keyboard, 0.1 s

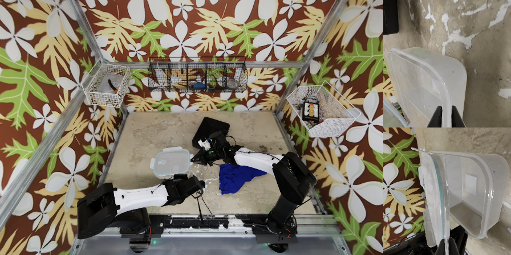R -3 740 376, -86 52 0, 52 86 -3, 5. L -60 802 307, 1 72 70, -1 70 -72, 9. Camera 864, -1 78 63, 100 1 0

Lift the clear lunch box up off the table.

R> x5 L> x9
